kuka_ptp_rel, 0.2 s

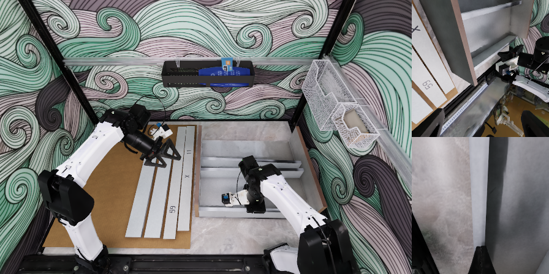R joints 19 75 52 -66 1 -70, 192 -239 103, 2 0 -100, 100 -1 2, 0. L joints -21 106 108 -84 48 -9, 294 59 265, -18 -72 -66, -18 -64 75, 91. Camera -127 -75 895, 65 1 -76, 0 -100 -1

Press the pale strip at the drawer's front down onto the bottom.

R: PTP_REL {A1 0.15, A2 0.03, A3 -0.12, A4 0.15, A5 0.00, A6 0.14}
L: GRIP(91.8)
